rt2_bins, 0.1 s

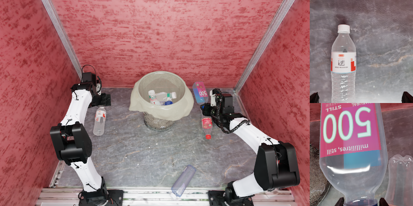R 436 -231 170, 75 23 -62, 9 -97 -24, 31. L 442 363 184, 41 4 -91, 12 -99 1, 89. Camera -112 55 880, 63 0 -78, 1 -100 0

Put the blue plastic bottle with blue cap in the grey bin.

0 130 128 138 127 121 129 255 127 131 124 128 130 128 1
